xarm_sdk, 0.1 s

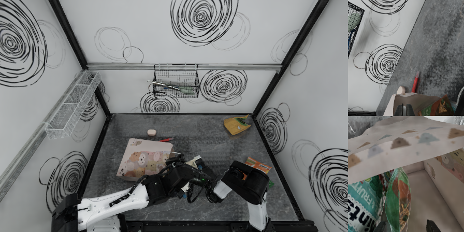R 252 60 107, 37 92 -8, 10 4 99, 40. L 257 28 253, 89 -24 -38, -45 -42 -79, 4. Camera -75 64 892, 67 0 -74, 0 -100 1
right.set_servo_cartesian([252.1, 59.9, 106.7, 94.4, -4.6, 157.7])
right.set_gripper_position(368)
left.set_servo_cartesian([257.0, 27.9, 252.8, -115.5, -28.8, -92.1])
left.set_gripper_position(34)

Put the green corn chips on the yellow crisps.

right.set_servo_cartesian([257.3, 68.0, 97.6, 95.7, -6.2, 156.8])
right.set_gripper_position(363)
left.set_servo_cartesian([256.0, 26.2, 253.8, -115.3, -29.6, -92.6])
left.set_gripper_position(0)
